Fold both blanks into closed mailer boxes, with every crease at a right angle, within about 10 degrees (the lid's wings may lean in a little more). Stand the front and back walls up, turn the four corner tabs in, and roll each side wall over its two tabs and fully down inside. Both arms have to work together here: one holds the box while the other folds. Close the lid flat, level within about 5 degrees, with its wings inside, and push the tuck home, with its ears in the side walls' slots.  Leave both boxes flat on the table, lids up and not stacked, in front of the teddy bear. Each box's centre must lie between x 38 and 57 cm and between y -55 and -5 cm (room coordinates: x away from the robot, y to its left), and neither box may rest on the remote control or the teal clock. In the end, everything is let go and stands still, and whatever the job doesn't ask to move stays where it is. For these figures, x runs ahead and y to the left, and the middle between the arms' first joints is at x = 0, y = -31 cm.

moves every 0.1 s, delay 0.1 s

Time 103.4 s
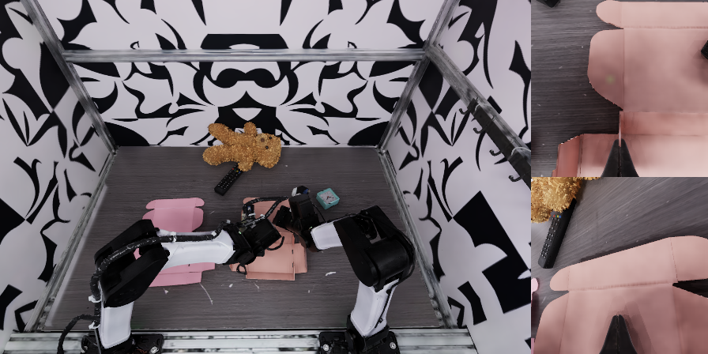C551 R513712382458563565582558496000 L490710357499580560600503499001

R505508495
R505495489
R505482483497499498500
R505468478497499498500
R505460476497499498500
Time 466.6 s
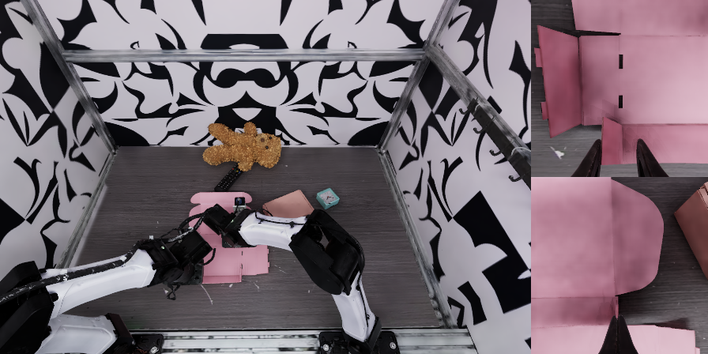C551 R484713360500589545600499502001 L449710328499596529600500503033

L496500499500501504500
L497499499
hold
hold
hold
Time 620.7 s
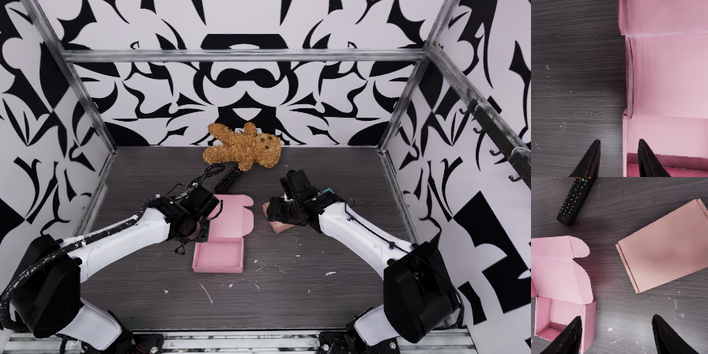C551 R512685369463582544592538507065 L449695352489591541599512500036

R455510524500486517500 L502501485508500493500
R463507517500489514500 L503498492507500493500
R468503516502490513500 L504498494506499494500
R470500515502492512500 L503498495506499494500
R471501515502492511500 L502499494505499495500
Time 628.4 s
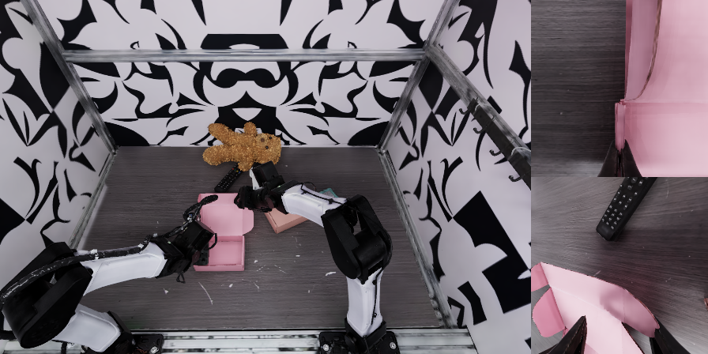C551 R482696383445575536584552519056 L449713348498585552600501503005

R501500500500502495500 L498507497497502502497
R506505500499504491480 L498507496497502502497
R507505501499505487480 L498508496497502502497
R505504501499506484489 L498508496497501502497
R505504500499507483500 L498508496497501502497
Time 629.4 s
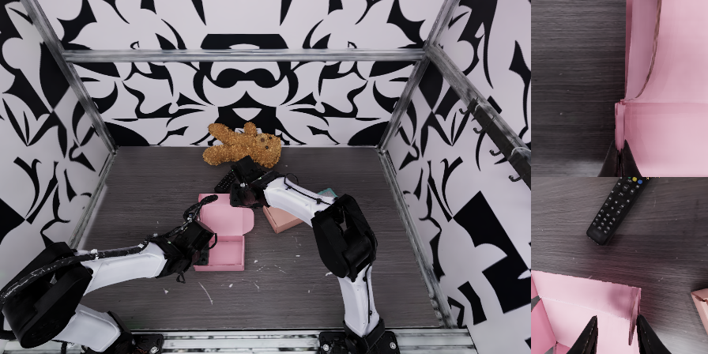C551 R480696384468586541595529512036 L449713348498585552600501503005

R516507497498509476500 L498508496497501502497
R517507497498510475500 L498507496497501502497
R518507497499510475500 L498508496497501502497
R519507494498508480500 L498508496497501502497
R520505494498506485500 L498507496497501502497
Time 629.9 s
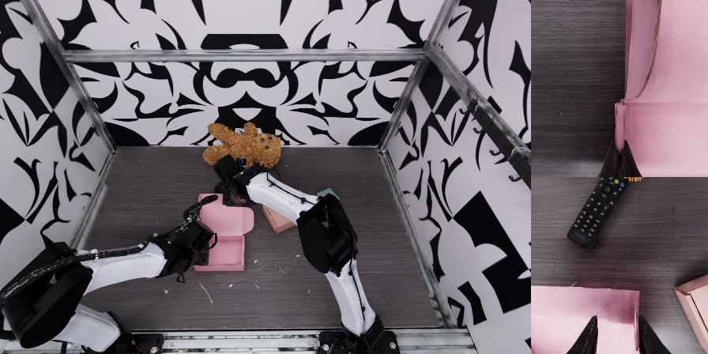C551 R480697385490590542599509504036 L449713348498585552600501503005

R519503495499505489500 L498507496497501502497
R515501497500504491500 L498508496497501502497
R512501499500503493500 L498508496497501502497
R510500499500502494500 L498508496497501502497
R509500499500502494500 L498507496497501502497
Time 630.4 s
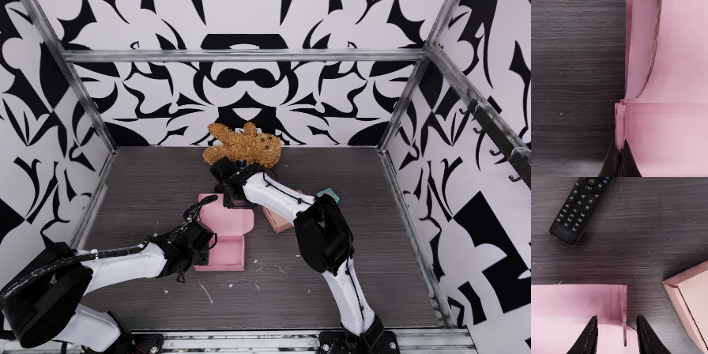C551 R483698384495591541600504502036 L449713348498585552600501503005

R509500499500502494500 L498507496497501502497
R509500499500502494500 L498507496497501502497
R509501499500502494500 L498507496497501502497
R509502499500502494500 L498508496497501502497
R507502499500502495500 L498508496497501502497
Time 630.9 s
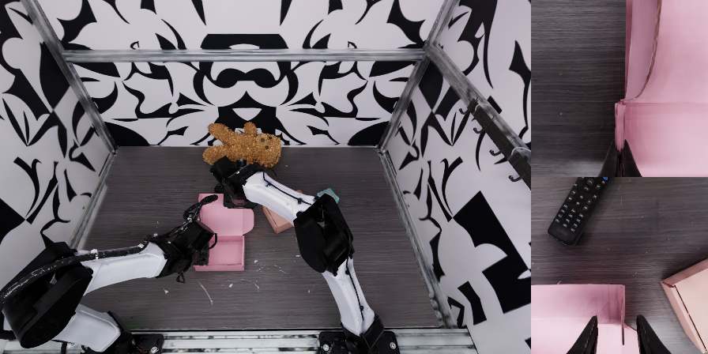C551 R484698384498591542600502501036 L449713348498585552600501503005

R505501498500501497500 L498507496497501502497
R503500499 L498508496497501502497
R502500499 L498508496497501502497
R502500499 L498507496497501502497
R502500499 L498507496497501502497
R502500499 L498507496497501502497
R502500499 L498508496497501502497
R501500499 L498508496497501502497
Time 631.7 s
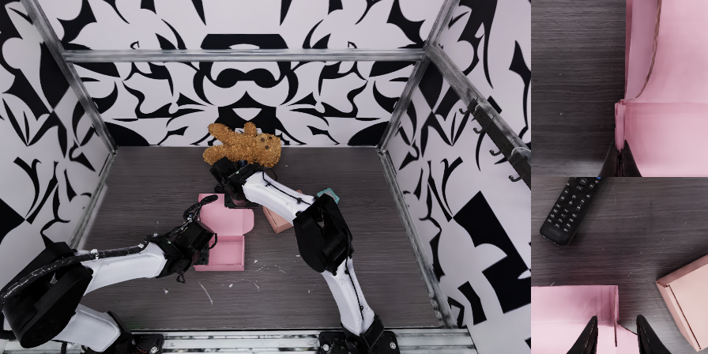C551 R485698384500591542600500501036 L449713348498585552600501503005

L498507496497501502497
L498508496497501502497
L498508496497501502497
L498507496497501502497
L498508496497501502497
L498508496497501502497
L498507496497501502497
L498508496497501502497
L498508496497501502497
L498507496497501502497
R500490495 L498507496497501502497
R500479490 L498507496497501502497
R500469486 L498508496497501502497
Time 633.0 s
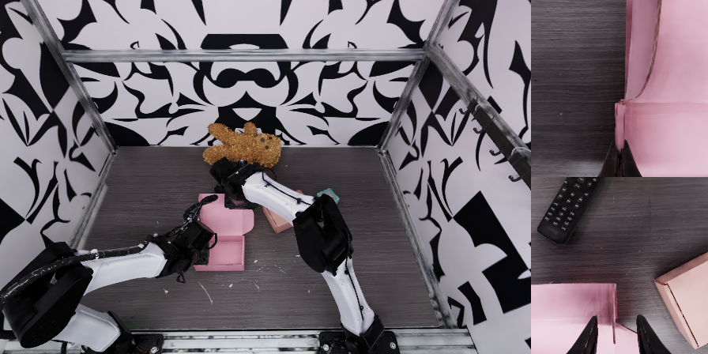C551 R485697382501591541600498501036 L450713348498585552600501503004

R501461483 L498508496497501502497
R503465488 L498507496497501502497
R504470493502501502500 L498508496497501502497
R510478493502498509530 L498508496497501502497
R515484489501494516530 L498507496497501502497
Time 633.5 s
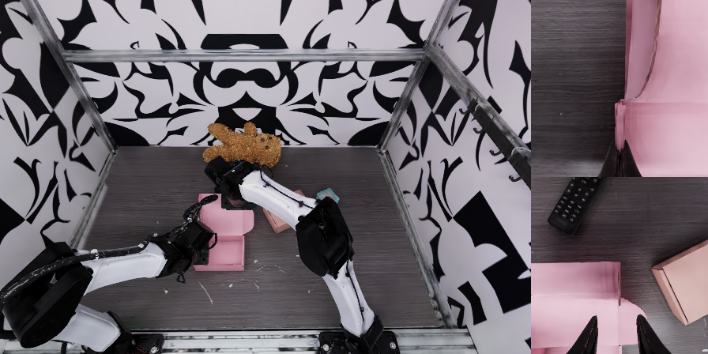C551 R485693377500592539600499502057 L450713348498585552600501503004

R518485485501491523516 L498507496497501502497
R513482491502489529500 L498508496497501502497
R507482496504487532500 L498508496497501502497
R501485495504486531500 L498508496497501502497
R495486497504487525500 L498507496497501502497
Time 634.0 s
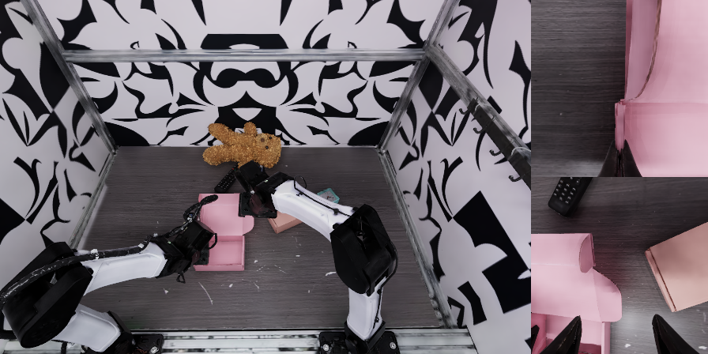C551 R495692370476591535597522508066 L450713348498585552600501503004

R489487498504486525500 L498507496497501502497
R486490498505486525500 L498507496497501502497
R490492496504488522500 L498507496497501502497
R489490498505490520500 L498508496497501502497
R486486501506491519500 L498508496497501502497
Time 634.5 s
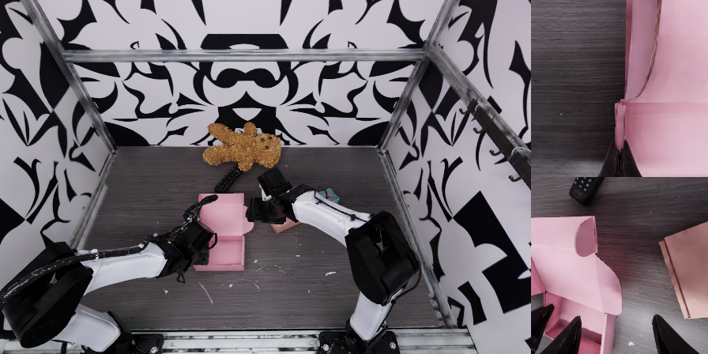C551 R495695368455584530589542515066 L450713348498585552600501503004

R486486500506491518500 L498507496497501502497
R488488500505491517500 L498507496497501502497
R489489500505492517500 L498508496497501502497
R491488500505493514500 L498508496497501502497
R493487500505494511500 L498507496497501502497
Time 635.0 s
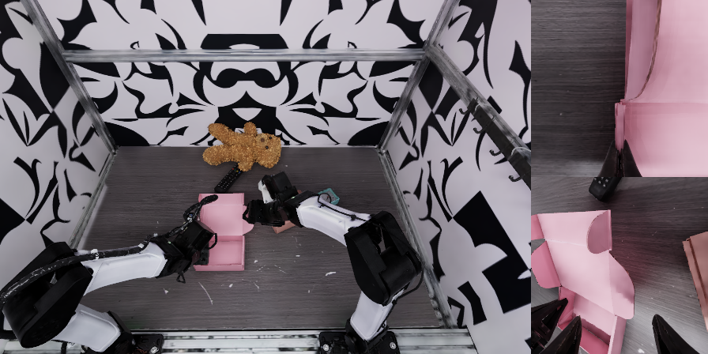C551 R492697367443577528582554520066 L450713348498585552600501503004

R494485501505495508500 L498507496497501502497
R496486501505496507500 L498507496497501502497
R498488501505496506500 L498508496497501502497
R498488501505496506500 L498508496497501502497
R499489500504497505500 L498508496497501502497
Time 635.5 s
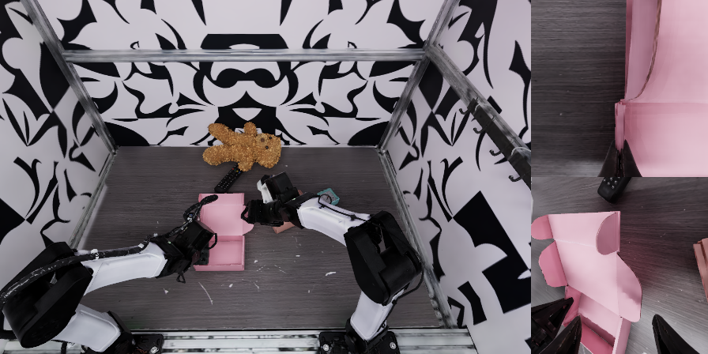C551 R491696368440575528580556522066 L450713348498585552600501503004

R499489500504497505500 L498507496497501502497
R500490500504497505500 L498508496497501502497
R500490500504497505500 L498508496497501502497
R500490500504497505500 L498507496497501502497
R500489500504497505500 L498508496497501502497
R500489500504497505500 L498508496497501502497
R499489500503497504500 L498508496497501502497
R498489500503497504500 L498508495497501502497
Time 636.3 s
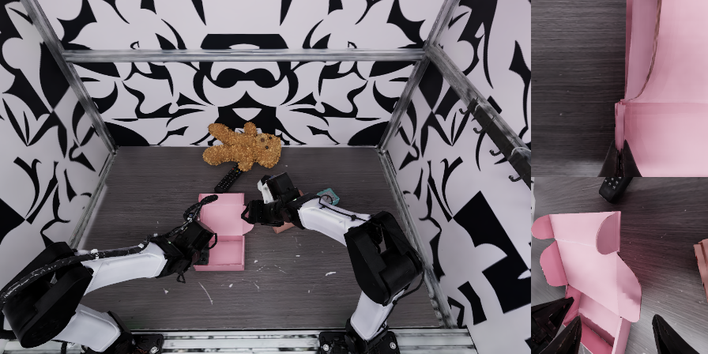C551 R491696368439574528579557523066 L450713348498585552600501503004

R499489500503498504500 L498508496497501502497
R499489501503498504500 L498508496497501502497
R499489501503498504500 L497508496497501502497
R499489501503498504500 L498508496497501502497
R499489501504498504500 L498508496497501502497
R499489501504498503500 L498508495497501502497
R499489501503498503500 L498507496497501502497
R499490500503498503500 L498508496497501502497
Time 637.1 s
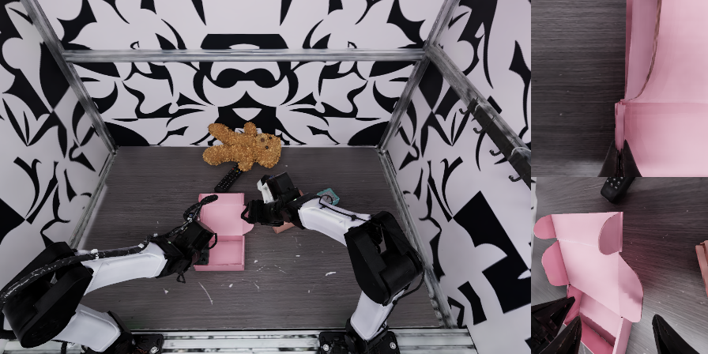C551 R491695368438573528579557524066 L450713348498585552600501503004

R499490500503498503500 L498507496497501502497
R499490500503498503500 L497508495497501502497
R499490500503498503500 L498508495497501502497
R499496503503498504500 L498508495497501502497
R499502507502499504500 L498507496497501502497
R500511510501500503500 L497508496497501502497
R500517511 L497507496497501502497
R499525510 L498508495497501502497
R499529509498500501500 L498508495497501502497
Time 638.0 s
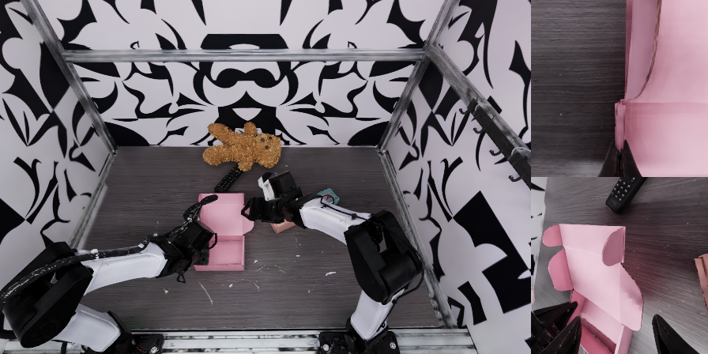C551 R491696371436571530577559525066 L450713348498585552600501503004

R500522506 L498508495497501502497
R500514504 L497508496497501502497
R499508502 L497508496497501502497
R499508501 L498508495497501502497
R492509500 L498507495497501502497
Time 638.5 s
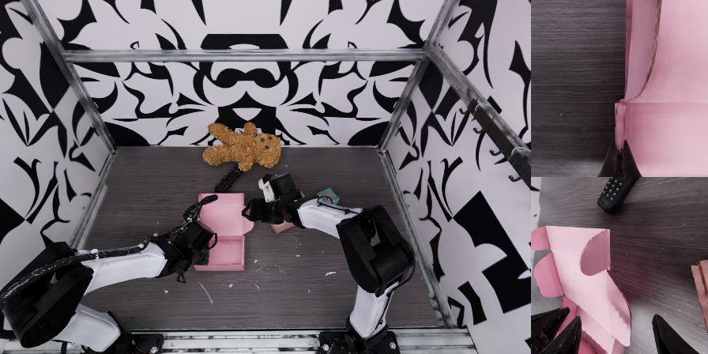C551 R491699373436570530576560524066 L450713348498585552600501503004

R486508499 L498507495497501502497
R480508499 L497508496497501502497
R478506500 L497508496497501502497
R479503502 L497508495497501502497
R486502505 L498507495497501502497
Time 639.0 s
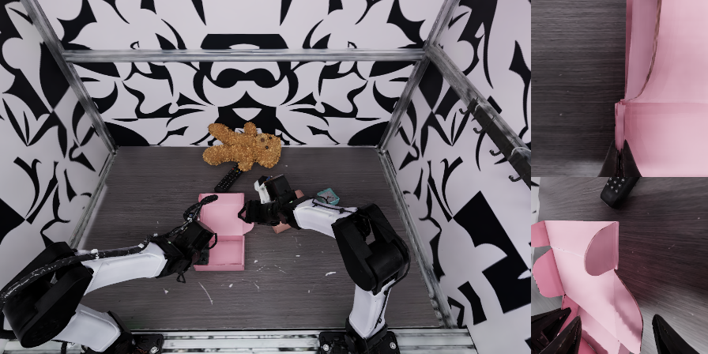C551 R486701371435571528576560525066 L450713348498585552600501503004

R492503506 L498508495497501502497
R493503505500504495490 L498507495497501502497
R491503505500505491490 L497507496497501502497
R489503503500506488495 L497508496497501502497
R491506501499507485500 L498508495497501502497
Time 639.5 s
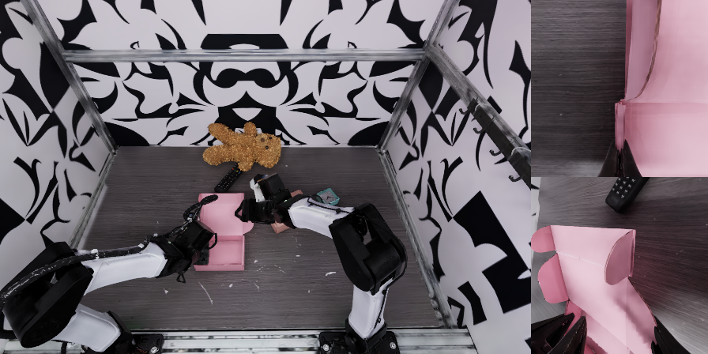C551 R483698373439572532579556525056 L450713348498585552600501503005

R497511500497506488500 L498508495497501502497
R501513500496505491500 L497508495496501502497
R505514500496506489480 L497507495497501502497
R504512500497506487480 L498507495497502502497
R502509500498507484489 L498508495497501502497
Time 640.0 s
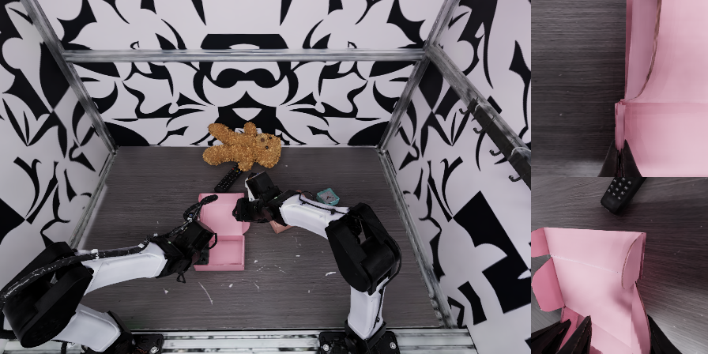C551 R482699373449579534586547520037 L450713348498585552600501503005

R502509499498507483500 L498508495497501502497
R504511499498508482500 L497508495496501502497
R507512498498508482500 L497508495496501502497
R509513498498509480495 L497508495496501502497
R509514498497510479495 L498507495497501502497
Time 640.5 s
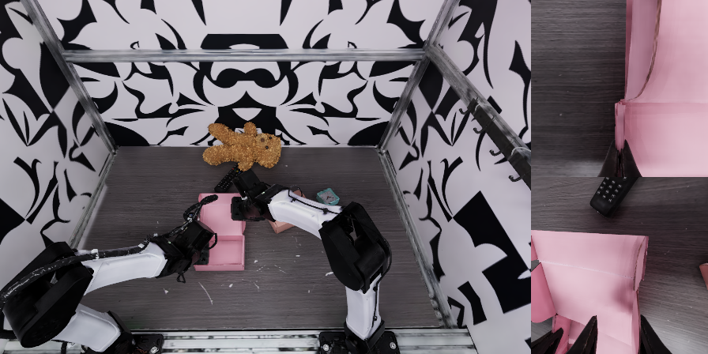C551 R481698373464586537593532516035 L450713348498585553600501503005

R509513499498510478500 L497507495497501502497
R511514498498510477500 L498507495496501502497
R513514497498510476500 L498508495496501502497
R514513497498510476500 L497508495496501502497
R515512496498508481500 L497508495496501502497
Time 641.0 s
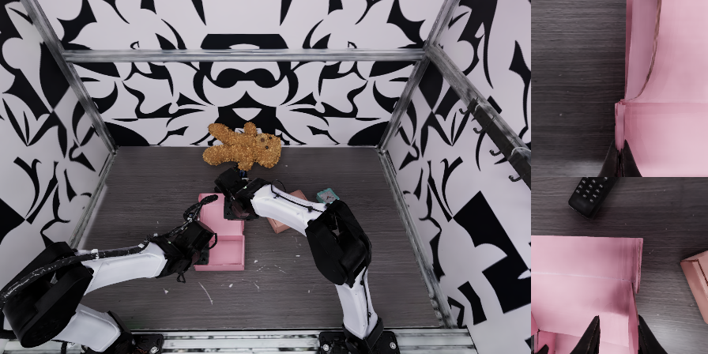C551 R481699374486591540599512508032 L450713349498585553600501503005

R515512495498506486500 L498507495497501502497
R514511495498505490500 L498507495496501502497
R510509497499504492500 L497508495496501502497
R507509498499503494500 L497508495496501502497
R505508498499503494500 L498508495496501502497
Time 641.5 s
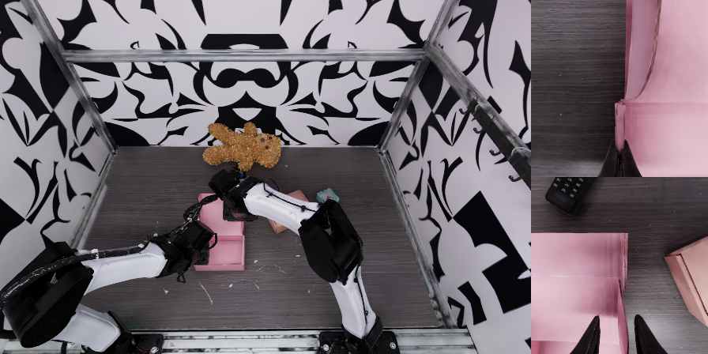C551 R483699373495592539600504504032 L450713349498585553600501503005

R504508498499502495500 L498508495496502502497
R504508499499502495500 L497508495496501502497
R504509498499502495500 L498507495496501502497
R504509498499502495500 L498507495496501502497
R504509499499502495500 L497508495496501502497
R504509498499502495500 L497508495496501502497
R504509498499502495500 L498508495496501502497
R504509498499502495500 L498507495496501502497
R504509499499502495500 L497507495496501502497
R504509498499502495500 L497507495496501502497
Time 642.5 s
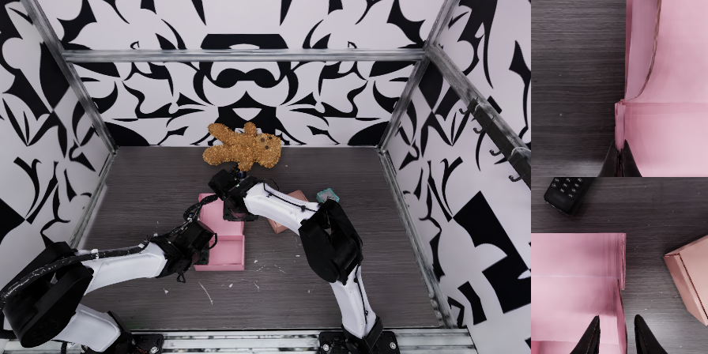C551 R484700373495592539600503503032 L450713349498585553600501503005

R503508498500502495500 L498508495496501502497
R502506499500501496500 L497508495496501502497
R502505499500501497500 L497507495496501502497
R502505499500501497500 L498508495496501502497
R502505499500501497500 L497508495496501502497
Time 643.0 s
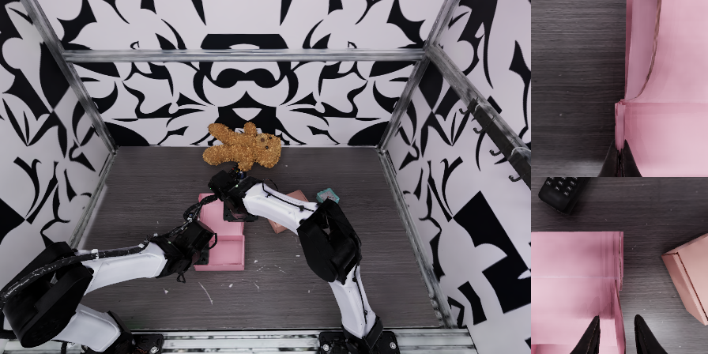C551 R484700373497592539600502503032 L450713349498585553600501503005

R502506499500501497500 L497507495496501502497
R502505499500501497500 L498507495496502502497
R502505499500501497500 L498508495496501502497
R502506499500501497500 L498508495496501502497
R502505498500502494490 L498507495497501502497
R502504498500503492490 L497507495496501502497
R501503498500504490494 L497508495496501502497
R503503497499504489500 L497507495496501502497
R505504496499504491500 L497508495496501502497
R508505495499503492500 L498508495496501502497
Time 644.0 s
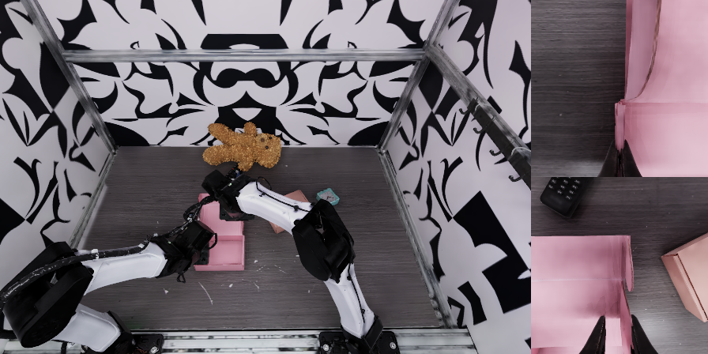C551 R482699373502592540600497501022 L450713349498585553600501503005

R508506496499502494478 L498508495496501502497
R506506497499502495478 L497508495496501502497
R504505497499501496492 L497507495496501502497
R504505498499501496500 L497508495496501502497
R504505498499501496500 L497508495496501502497
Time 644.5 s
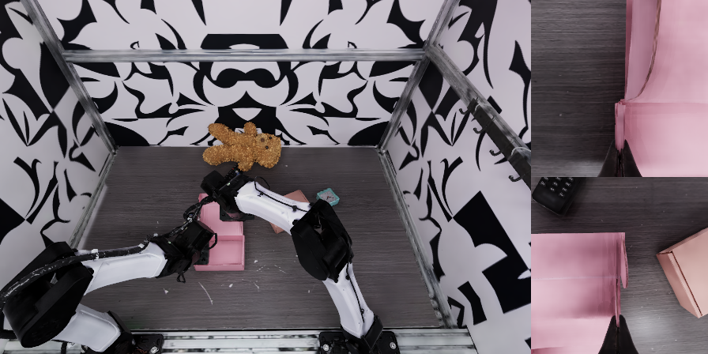C551 R483699373505592539600495500002 L450713349498585553600501502005

R504505498499501496500 L497508495496501502497
R504505498499501496499 L498507495496501502497
R504505498499501496499 L497508495496501502497
R504505498500501496499 L497508495496501502529
R504505498500501497499 L497507495496501502529
R504505498500501497499 L497507495497501502521
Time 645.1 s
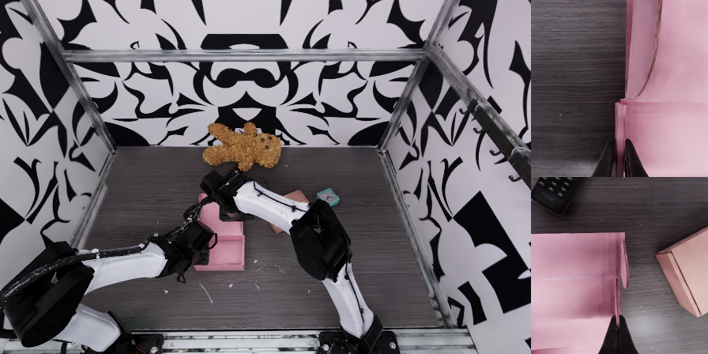C551 R483699373506592539600494499002 L449714348497586551600502502032

R504505498 L498503497
R503505498 L499502497
R503505498
R503505498
R503505498
R503505498 L500486497
R503506498 L499471495
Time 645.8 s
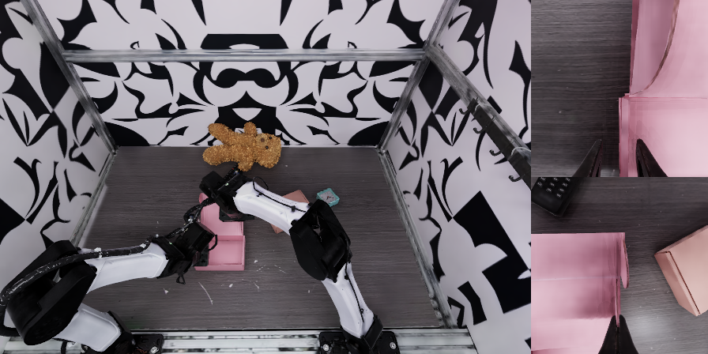C551 R484699373507591540600493499002 L449715347496586550600503502032

R503505498 L500465496
R503505499 L501453498
R503505499 L498452494
R503505499 L495458490
R502505499 L496471492
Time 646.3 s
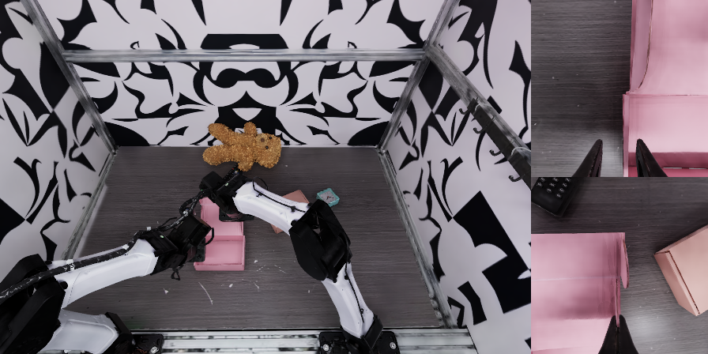C551 R484699373507591540600493499002 L448701346497586551600502502032

R502505499 L497485494
R502505499 L485486493497500494508
R502505499 L475478493497499486508
R502505499 L478478494498500485505
R502502501505499499499 L477479490497502484500
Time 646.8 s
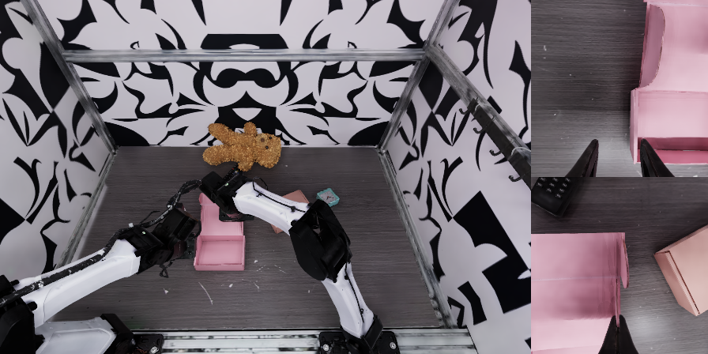C551 R484699373507591540600493499002 L440693345503586551599492507040

R502500503511499499499 L478485486494505482500
R503500502511499499499 L481490486494505485500
R503499504514498499499 L494491494499514490505
R502498508516498500499 L508495501504524494505
R503498510519497500499 L510496508507529496500
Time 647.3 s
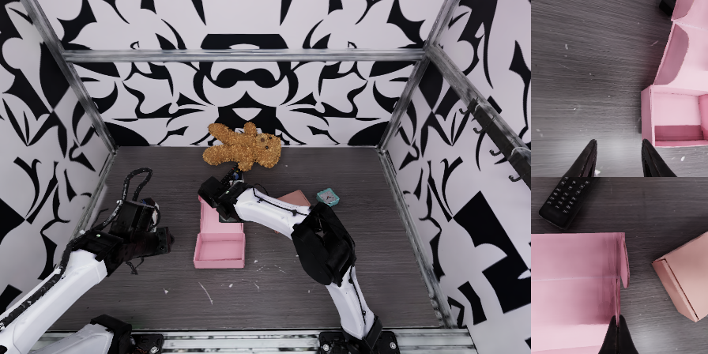C551 R484698375507584554600493498002 L433690343518586547598478503045

R502495512520496500499 L508494514510530496500
R500491513521495501499 L510490519513532496500
R496480518525495504499 L511488521515533495500
R491467525529495508499 L511488521516533495500
R492468529530496509499 L512486522517534495500
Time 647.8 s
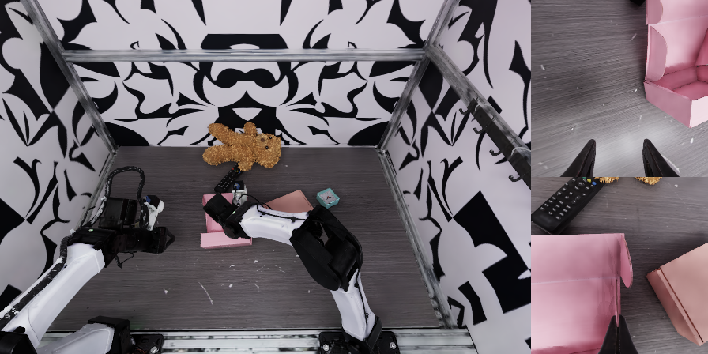C551 R486703376507571570599488503002 L431692348535583544593476472045

R492470531531496509499 L512485524519534494500
R494472531531497509499 L511482526520533494500
R496475530530497509499 L510479527521533494500
R498477529530497510499 L510479527522533494500
R500480528529498510499 L509480526521533493500
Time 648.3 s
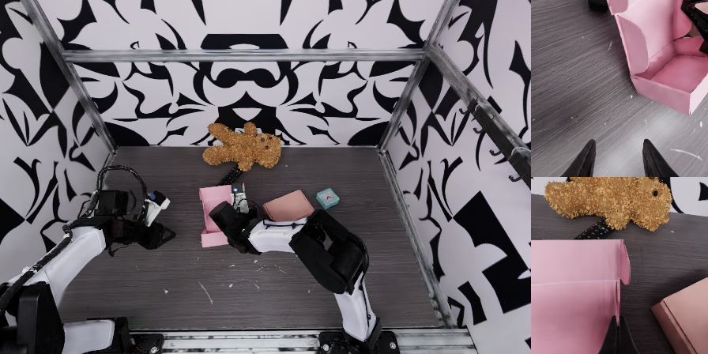C551 R484699382499547588599491507002 L431693355552576538577477440045

R501483527529498509499 L509482523520533493500
R502485523528498508499 L508483521519533493500
R503489519527497508499 L508483517518532493500
R505492514524496507499 L508485514517530492500
R506495510521496506499 L508485510515527492500
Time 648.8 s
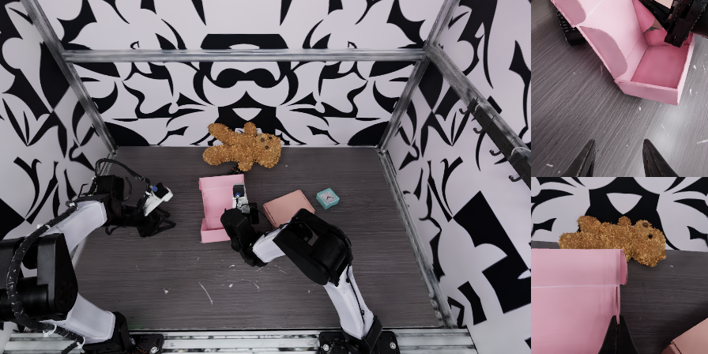C551 R484695390496516599600496505002 L431693364567568529550487415045

R506497506517496505499 L508486506512523492500
R505499504512496503499 L508485502509517493500
R505502503506497501499 L507486502507515493500
R505504503503497499499 L506486503507514493500
R505504504501497499499 L505488506507515492500
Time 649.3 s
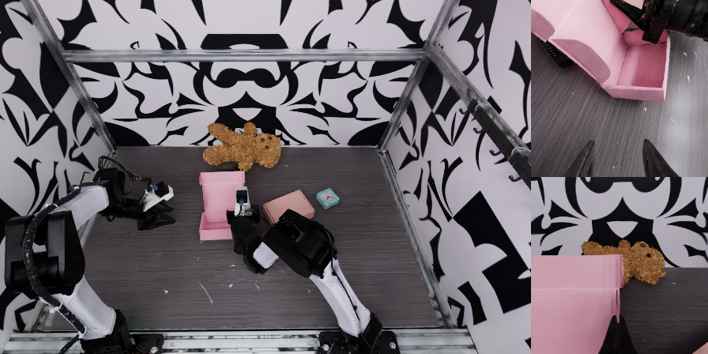C551 R484693390494501600600501506001 L431693368573565521530497405045

R505505503500497499499 L504489504506514492500
R505505503 L505488501504511492500
R505505503 L506487498502507493500
R505505503 L506486497501503493500
R505505503 L506486498500502493500
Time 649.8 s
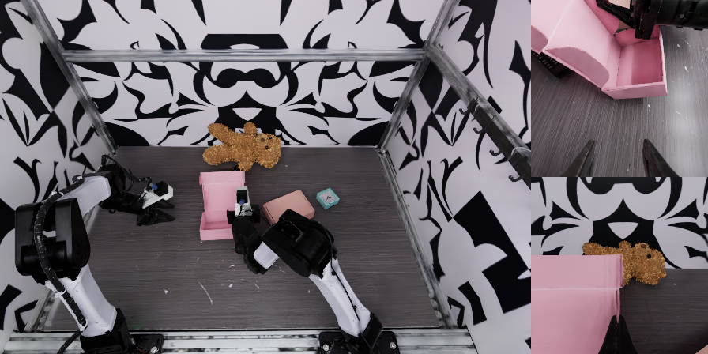C551 R484693391493501600600501507001 L431693369576564515518501402045

R504505503 L506486499500501493500
R504505503 L506486499500501493500
R504505502 L506486500500500493500
R504505502 L505486500500500493500
R504505502 L505486500500500493500
R504505502 L505486500500500493500
R504505502 L506486500500500493500
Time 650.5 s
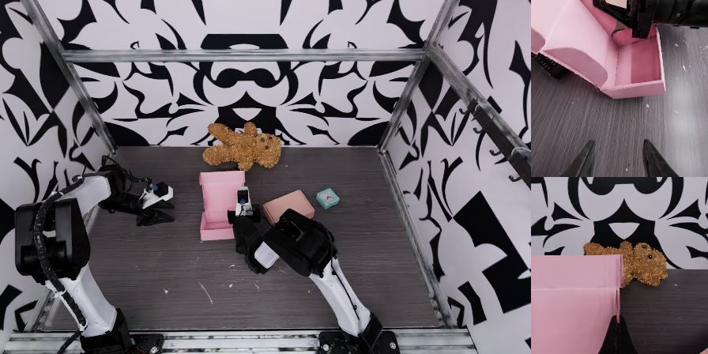C551 R484693391492500600600501508002 L431693369576563514518501402045

R504505502 L506486500500500493500
R504505502 L505488500500500493500
R504505502 L504489500500500494500
R504505502 L504489500500500495500
R504505501 L503490501500500495500
